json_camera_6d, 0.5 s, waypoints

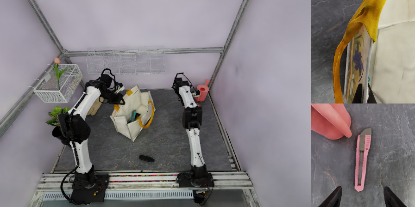R 256 -15 1034, 49 40 78, 14 85 -52, 64. L -223 -2 891, 51 39 76, 83 1 -56, 5. Camera 878, -2 -63 -78
{"right": {"position": [0.256, -0.015, 1.034], "rotation": [0.861, -0.358, -0.362, 0.135, 0.846, -0.516], "gripper": 0.064}, "left": {"position": [-0.223, -0.002, 0.891], "rotation": [0.232, -0.919, 0.318, 0.828, 0.015, -0.560], "gripper": 0.005}}

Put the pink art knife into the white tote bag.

{"right": {"position": [0.297, 0.015, 1.083], "rotation": [0.854, -0.398, -0.335, 0.159, 0.812, -0.561], "gripper": 0.074}, "left": {"position": [-0.223, -0.002, 0.890], "rotation": [0.232, -0.919, 0.318, 0.828, 0.015, -0.560], "gripper": 0.000}}
